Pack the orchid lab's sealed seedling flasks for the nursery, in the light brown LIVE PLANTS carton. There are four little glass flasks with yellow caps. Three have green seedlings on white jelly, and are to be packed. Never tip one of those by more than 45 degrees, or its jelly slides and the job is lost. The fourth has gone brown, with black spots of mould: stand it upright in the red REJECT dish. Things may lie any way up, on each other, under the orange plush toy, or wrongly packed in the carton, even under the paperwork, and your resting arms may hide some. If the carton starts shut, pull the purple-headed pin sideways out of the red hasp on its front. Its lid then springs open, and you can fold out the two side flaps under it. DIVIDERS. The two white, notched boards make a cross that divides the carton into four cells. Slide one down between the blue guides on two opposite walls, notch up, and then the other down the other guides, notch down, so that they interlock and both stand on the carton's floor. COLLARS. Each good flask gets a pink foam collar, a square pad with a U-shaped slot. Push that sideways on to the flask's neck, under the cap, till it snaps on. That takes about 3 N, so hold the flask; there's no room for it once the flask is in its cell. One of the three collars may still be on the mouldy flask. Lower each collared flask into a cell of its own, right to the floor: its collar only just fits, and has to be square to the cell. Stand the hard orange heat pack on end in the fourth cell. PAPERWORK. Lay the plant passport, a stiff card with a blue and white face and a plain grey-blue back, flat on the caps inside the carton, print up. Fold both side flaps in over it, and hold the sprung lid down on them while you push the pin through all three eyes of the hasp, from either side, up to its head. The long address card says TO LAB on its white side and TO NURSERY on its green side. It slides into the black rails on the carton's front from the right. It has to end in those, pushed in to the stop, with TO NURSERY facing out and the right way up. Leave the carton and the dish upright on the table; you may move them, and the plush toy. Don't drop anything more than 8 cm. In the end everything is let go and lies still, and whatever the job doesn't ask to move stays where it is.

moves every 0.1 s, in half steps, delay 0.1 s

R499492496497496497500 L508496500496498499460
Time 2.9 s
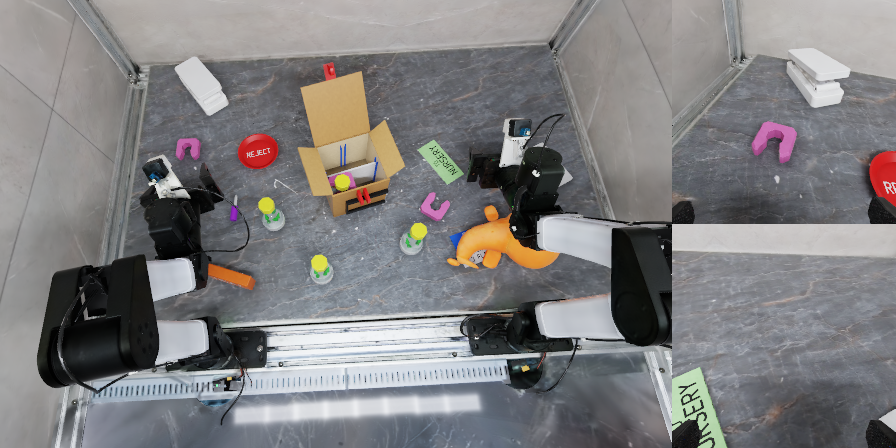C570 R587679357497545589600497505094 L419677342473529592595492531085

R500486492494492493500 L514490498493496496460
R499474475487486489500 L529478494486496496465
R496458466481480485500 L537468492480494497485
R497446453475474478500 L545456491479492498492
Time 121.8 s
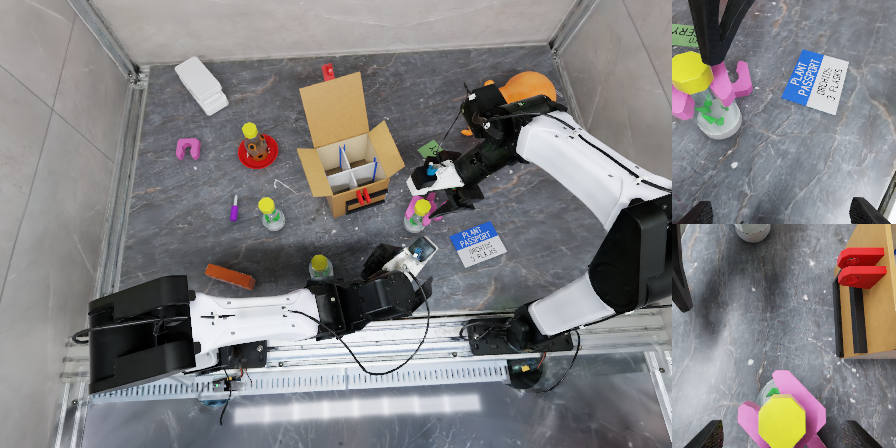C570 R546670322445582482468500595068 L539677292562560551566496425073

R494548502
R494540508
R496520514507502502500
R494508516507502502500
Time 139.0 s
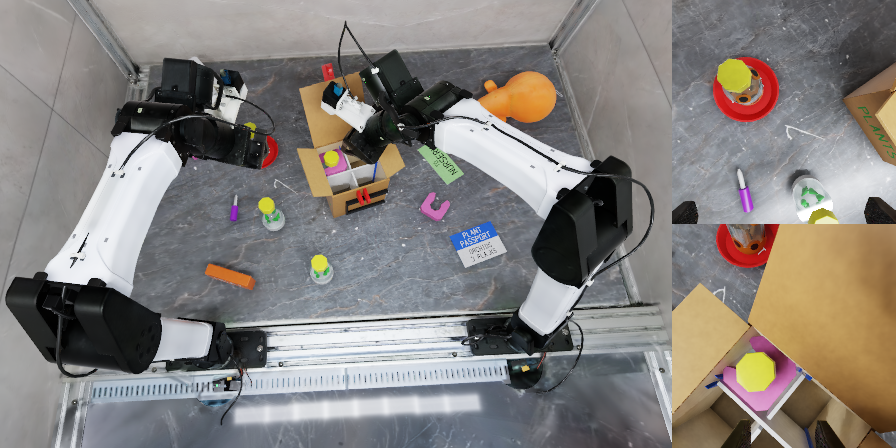C570 R508661351452583528552501586038 L451656347515591538597493478090

R497496505 L377568543470486511500
L384590537469486509500
L386596539472484510500
L387596541472484510500
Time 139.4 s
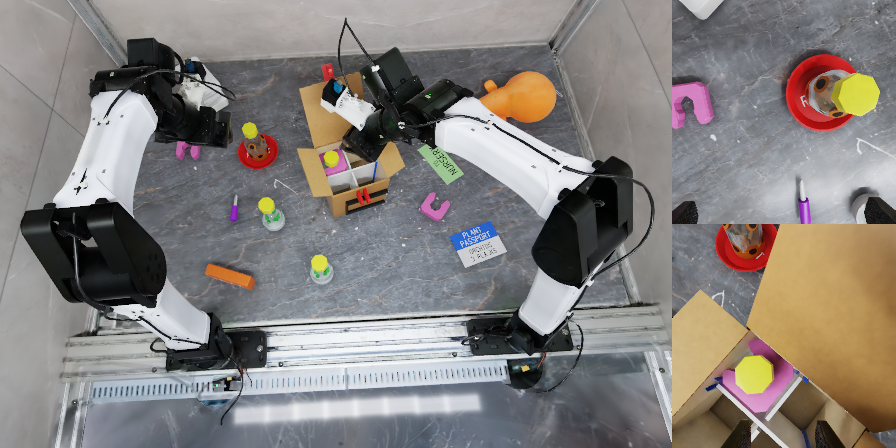C570 R508660352452583529552500586038 L431669358507596527599496490090

L387594541474482510500
L395590540475484507500
L404590536476484503500
L433570527485490500500
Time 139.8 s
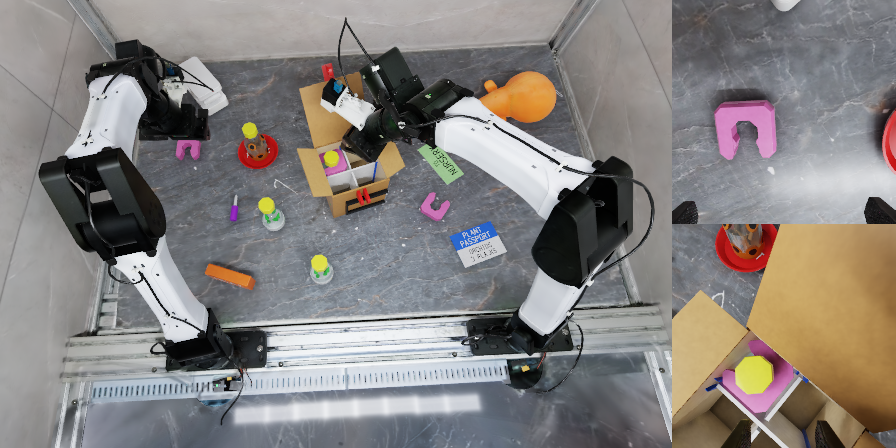C570 R507660352452583529552500586038 L411686370499598518600501503090

L460550522494494500500
L488530495493500498500
L501518489493502498500
L504512484493502496500
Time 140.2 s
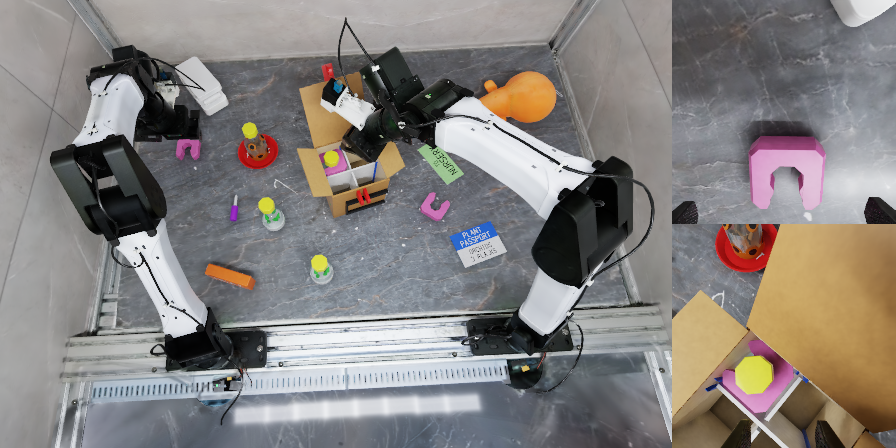C570 R507660352452583529552500586038 L407690372498599517600501505090

L505512482491502496500
L505512482491502496500
L505512482491502496500
L505512482491502496500
L505512482491502496500
L505512482493502496500
L504510486493500496500
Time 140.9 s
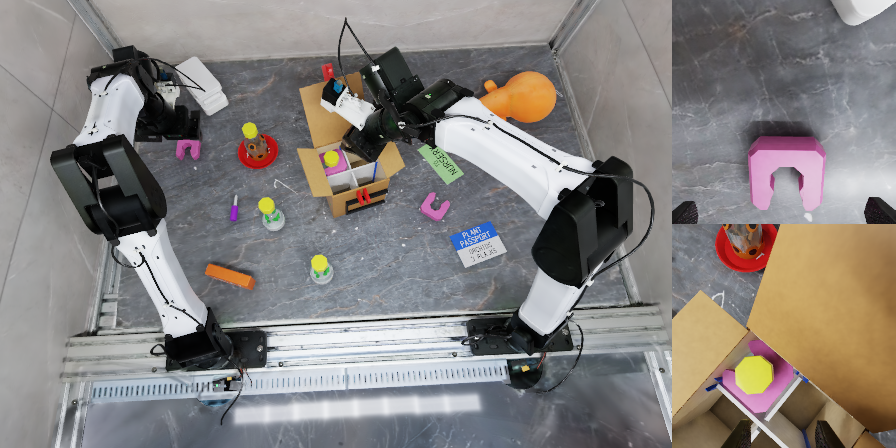C570 R507660352452583529552500586038 L408691371498599515600501504090

L503506489
L502506491
hold
hold
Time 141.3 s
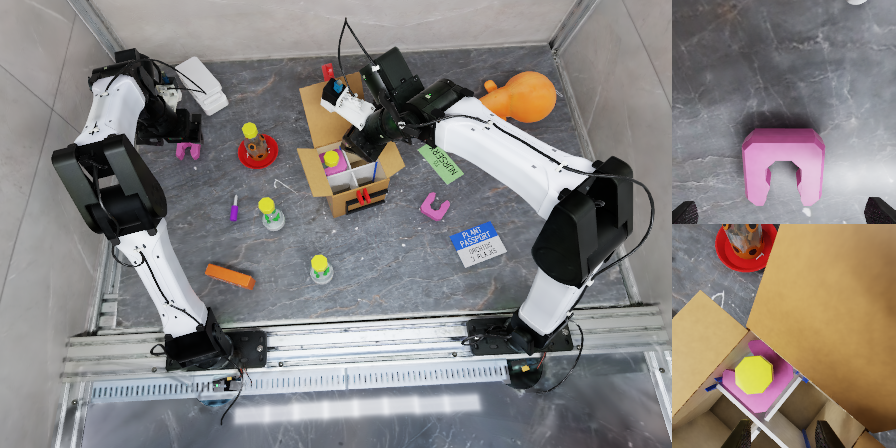C570 R508660352452583529552500586038 L408692370499599512600500504090

hold
hold
hold
hold
hold
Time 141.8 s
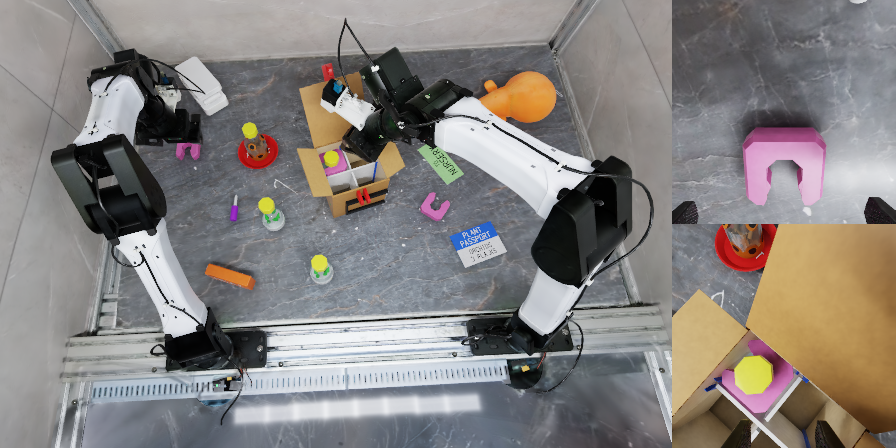C570 R508661352452583529552501586038 L408692370500599512600500504090

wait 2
L501516504
L500532506502500501500
L502552506
L504570501
L502558501
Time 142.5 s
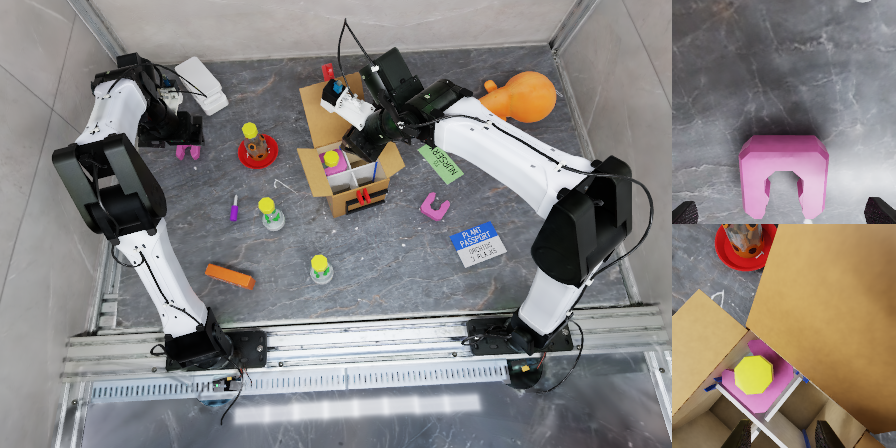C570 R507661352452583528552501586038 L408697369500599512600500504090

L502538506500500500500
L501516510
L501506510
L500502508
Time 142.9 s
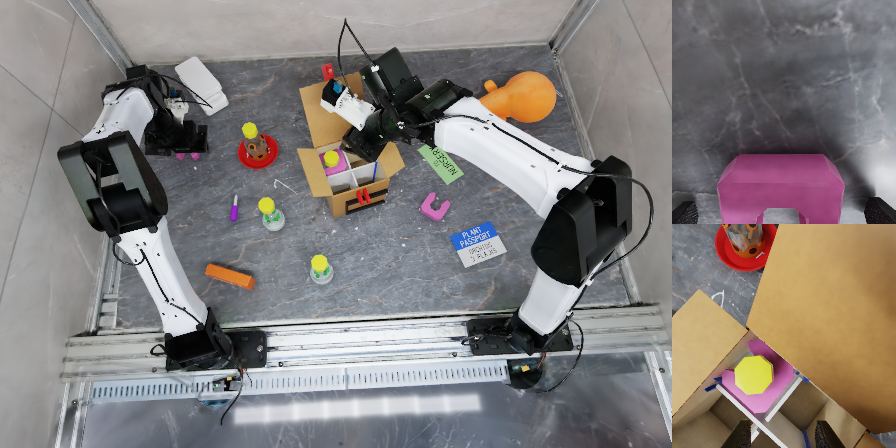C570 R507661352452583528552501586038 L408702369500599511600499504090

L500502508
L500502508
L500502508
L500502508
L502502508
L502502506
L503502503
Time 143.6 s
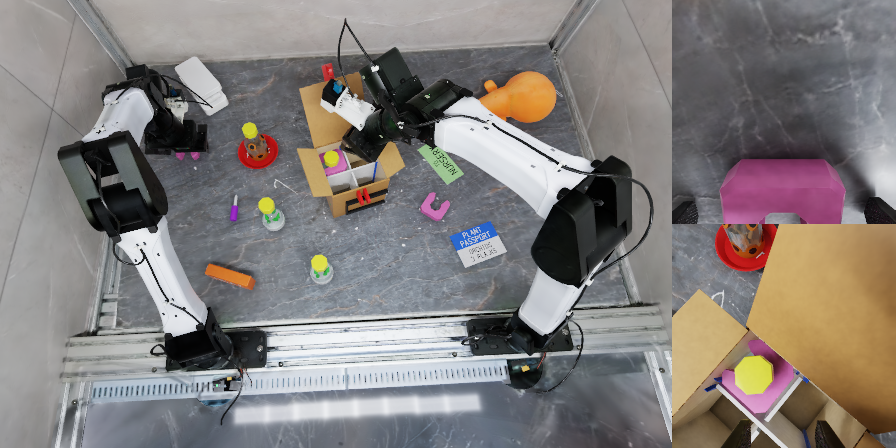C570 R507661352452583528552501586038 L408702370500599513600500504090

hold
hold
hold
L499502498500500500460
L499500498500500500460
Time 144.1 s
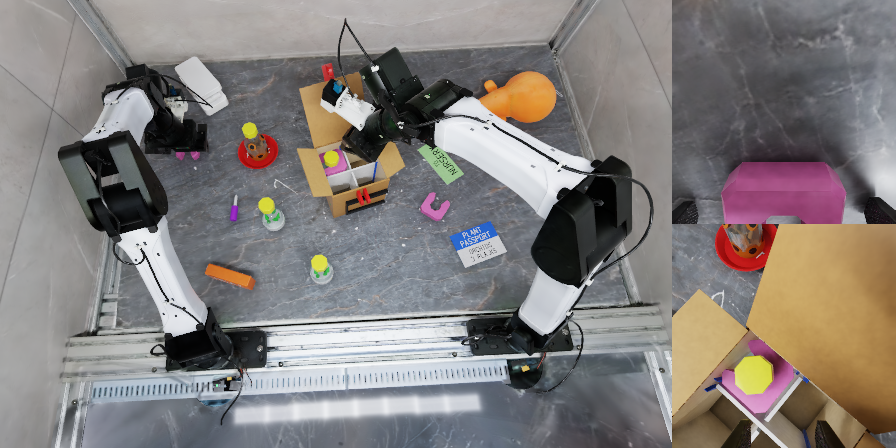C570 R507661352452583528552501586038 L408702370500599513600500504062

L501502498500500500460
L503502495498500499460
L503502495498500499460
L501500496498500499460
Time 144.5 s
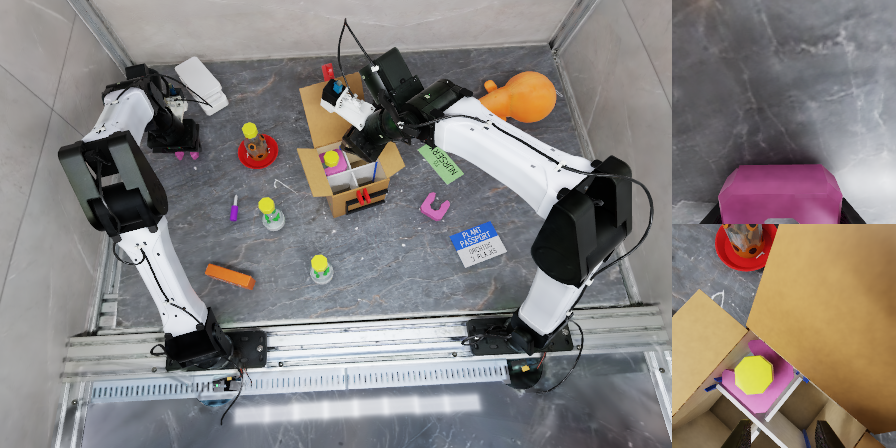C570 R507661352452583528552501586038 L408702370499599513600500504053

L503500495
L503500495
L501500496
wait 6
L501476498
L501452496
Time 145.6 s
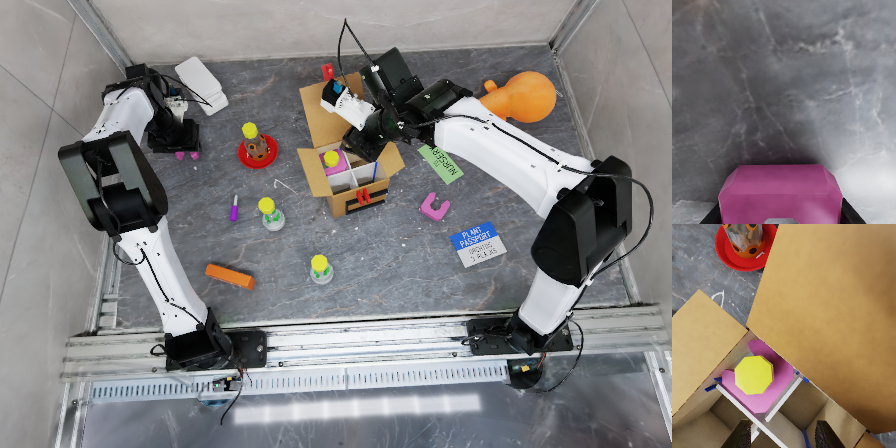C570 R507661352452583528552501586038 L408701369501599512600499504053

L508430500503488503490
L514416504506476507490
L520420496506444507490
L527420486507418509490
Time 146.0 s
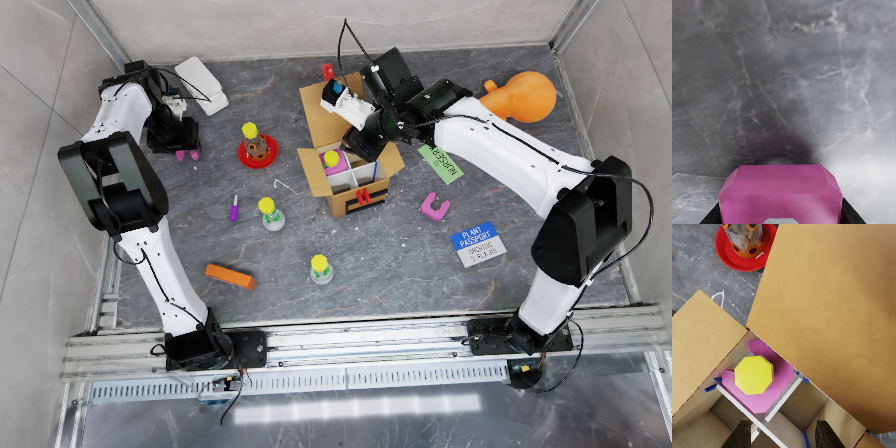C570 R507661352452583528552501586038 L412698368501600507598497518053

L527420486509396510490
L526430482510386512490
L522446481507380510490
L521458477507380510490
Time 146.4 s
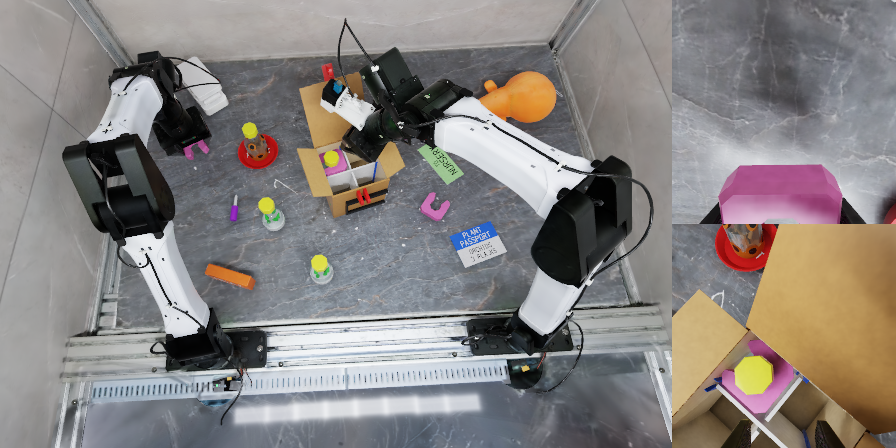C570 R507661352452583528552501586038 L419692366497600507581499558053

L521466477507380510490
L523468477508380512490
L523484479506382513490
L524500476504386513490
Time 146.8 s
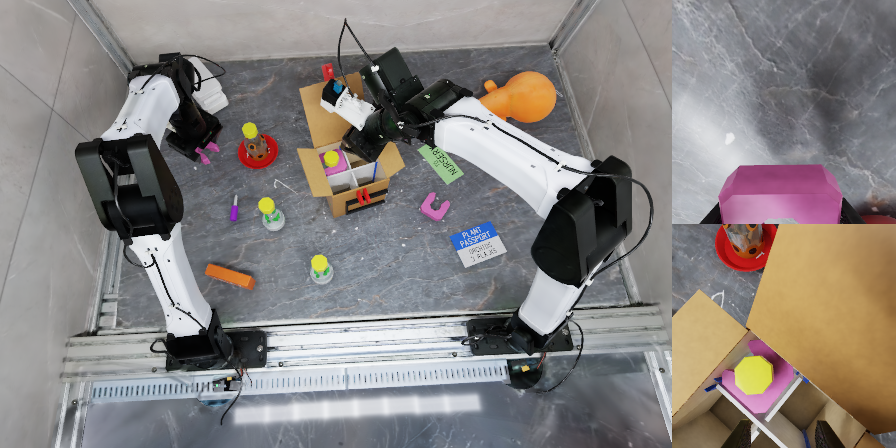C570 R507661352452583528552501586038 L426693364493600501532502595053

L521512477501396512490
L517520479501404512490
L505528488503424512490
L496536493503438512490
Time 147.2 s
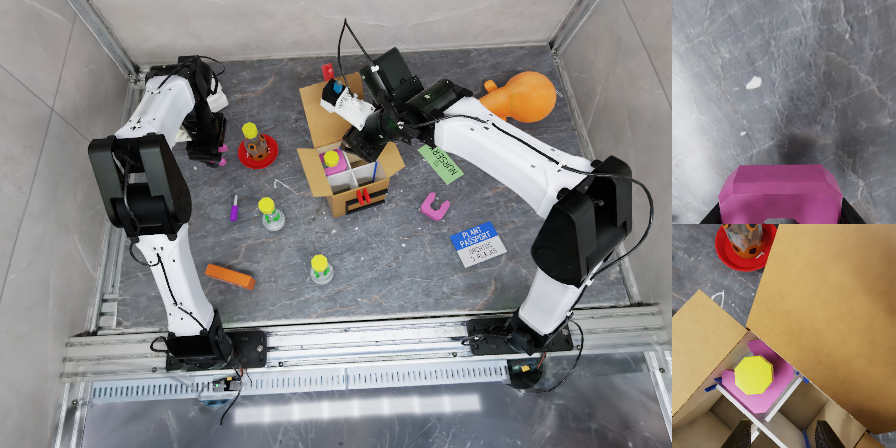C570 R507661352452583528552501586038 L430695362493600498493502600053

L489538499503460512490
L486536502503478512490
L486524502503488512490
L485514500503494512490
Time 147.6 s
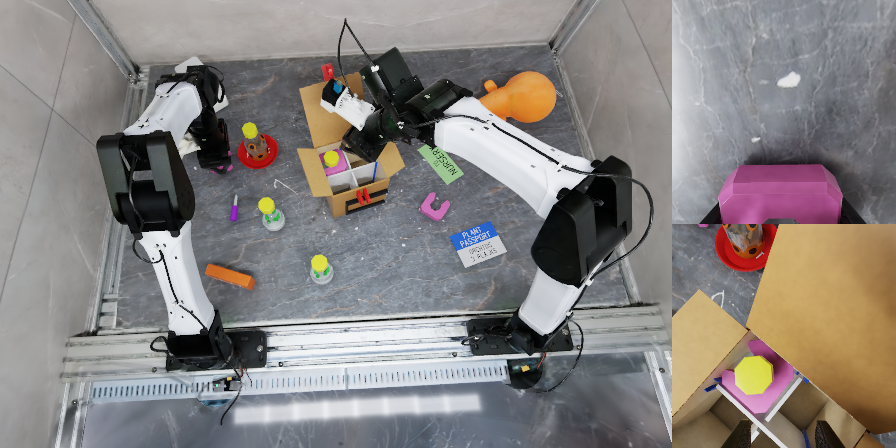C570 R507661352452583528552501586038 L431701362493600496478503597053

L485504500503498512490
L485504500503498512490
L485504498503500512490
L487504498503500512490
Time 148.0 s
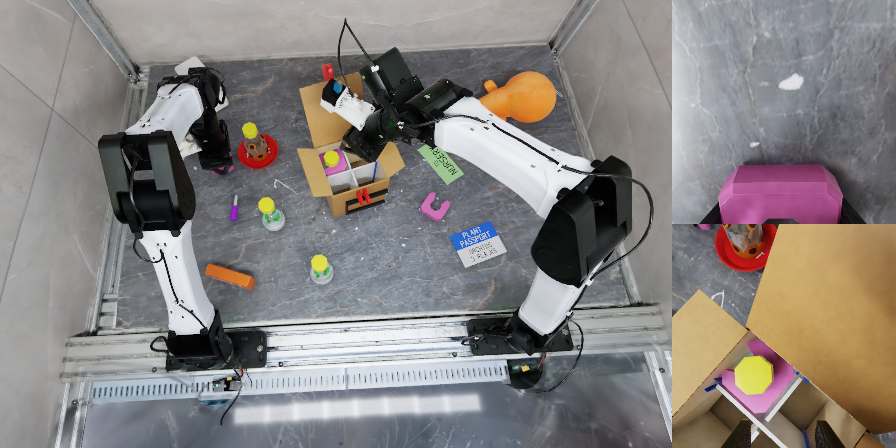C570 R507661352452583528552501586038 L431702362491599497477501597053

L487502499503500510490
L492502500
L492500500
L492500500
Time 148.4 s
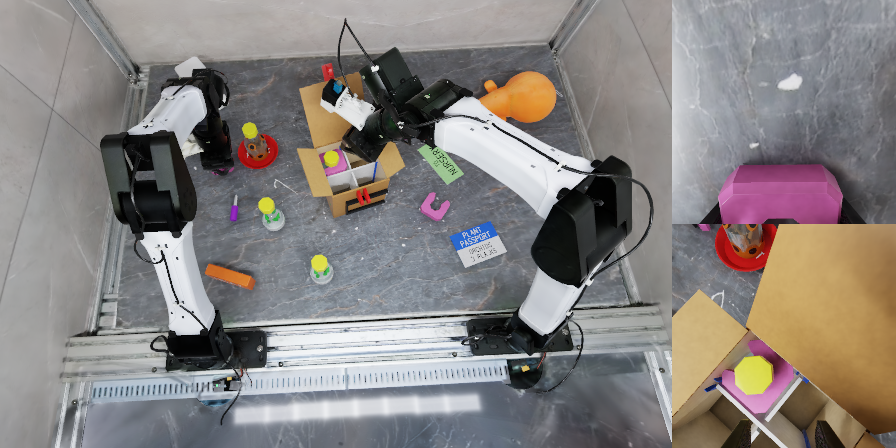C570 R507661352452583528552501586038 L431702362488599497477500597053

L492500500
L492500500
L492500500
L492500500
L492500500
L492500500
L492500500
R490488486504490507540 L492500500501500502522
R482478472508482514540 L492500500501498502522
R476462430512468528533 L494472500501500502519
R476442388515456537512 L499446488
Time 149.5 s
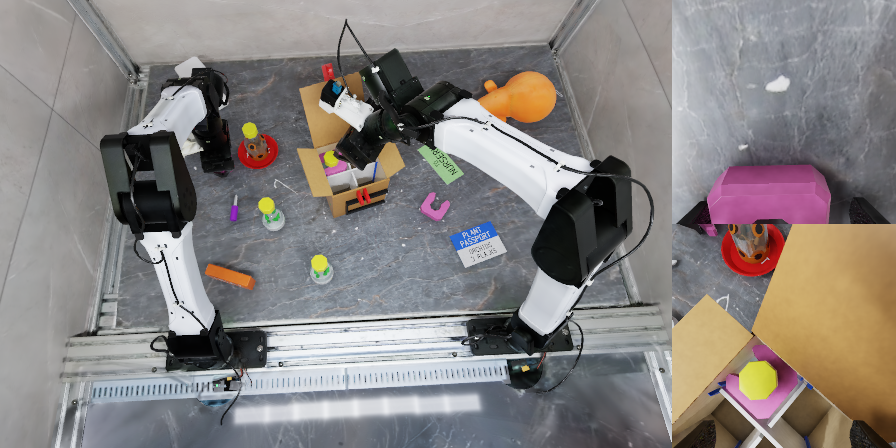C570 R506662349447581526548502588082 L430702363487599499477498597074

R481424360519446551506 L499416490501516502500
R473414346525440559500 L501390498505534503500
R477434338523438560500 L495382512518566505515
R481454337523438558500 L490384522529594506515
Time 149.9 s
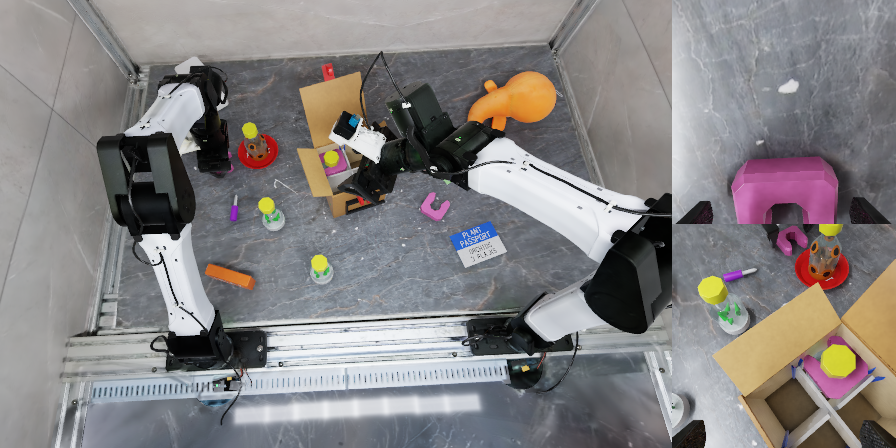C570 R507655327425565515525505597087 L430695362486599500489498599080

R484464340520440557500 L490396517533608505508
R489466343520442557500 L489410513533614505500
R490476362519450553500 L497420520533618505500
R491488380518458549500 L505422524535622507500
